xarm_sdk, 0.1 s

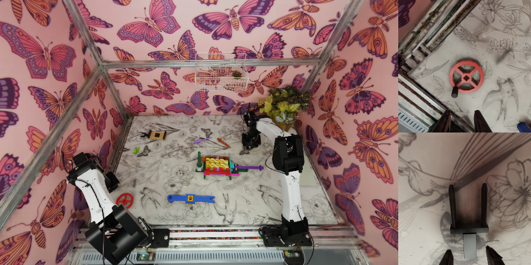R 461 -223 24, 3 -1 -100, -15 -99 0, 32. L 159 454 151, 12 12 -99, 71 -71 -1, 28. Camera -120 61 885, 63 1 -78, -1 -100 -2
right.set_servo_cartesian([461.4, -223.3, 24.2, 179.8, -1.9, -8.7])
right.set_gripper_position(281)
left.set_servo_cartesian([159.3, 454.0, 150.9, -179.7, -9.7, 45.0])
left.set_gripper_position(247)

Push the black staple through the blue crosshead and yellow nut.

right.set_servo_cartesian([463.3, -223.8, 15.8, 179.9, -2.2, -9.0])
right.set_gripper_position(286)
left.set_servo_cartesian([159.4, 454.1, 151.1, -179.7, -9.7, 45.0])
left.set_gripper_position(239)
